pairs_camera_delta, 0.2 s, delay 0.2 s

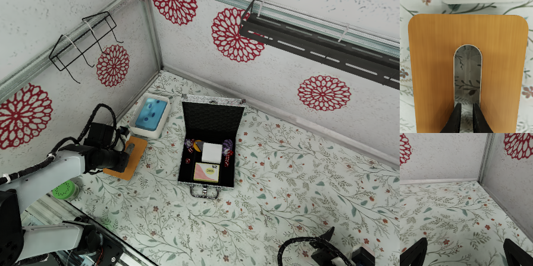R 403 307 568, 74 -46 50, 67 61 -43, 93. L -287 103 783, 9 17 98, 96 26 -14, 15. Camera 764, -1 -49 -87

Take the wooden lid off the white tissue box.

R: position x=+0 y=+0 z=+0 | L: position x=+0 y=+8 z=+13 rotation rx=-0.6 ry=+0.2 rz=+0.0 grip=+20
